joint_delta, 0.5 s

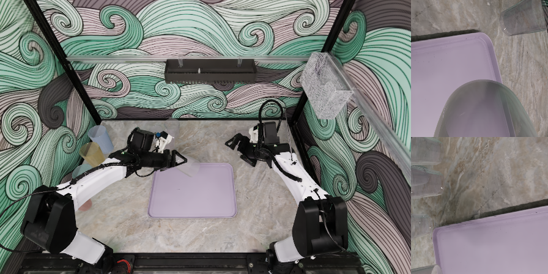R joints 7 86 66 -30 -29 41, 382 -176 191, 52 55 -66, -16 -69 -71, 96. L joints -23 89 62 -18 35 -33, 335 50 174, 30 -76 -58, -24 -65 72, 64. Camera -129 -58 877, 65 0 -76, 0 -100 -1

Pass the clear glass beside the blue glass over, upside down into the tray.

R479512522417668260501 L416516606261279630484
